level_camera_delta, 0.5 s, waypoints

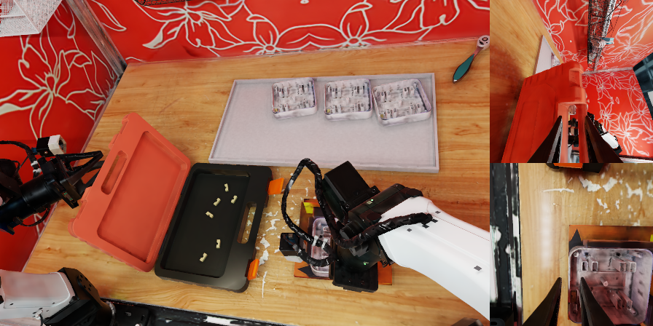R -9 663 235, -34 94 6, 17 0 99, 27. L -423 510 434, 83 13 54, 19 -98 -5, 32. Camera 705, -21 79 58, 97 26 0

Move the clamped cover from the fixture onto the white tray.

R501504496498500500501 L500500500500500500501
